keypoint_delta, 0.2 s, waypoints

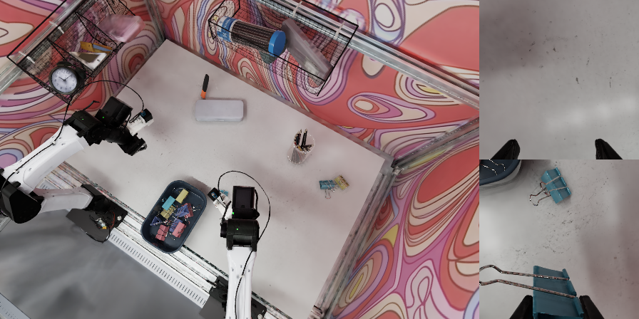R -6 868 94, -6 96 26, 70 -14 70, 33. L -360 901 356, 21 96 18, 68 -1 -73, 56. Camera 1037, 0 95 30, 100 0 0

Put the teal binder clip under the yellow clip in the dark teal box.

R467496496519496522475506474 L500500500503500497497500503
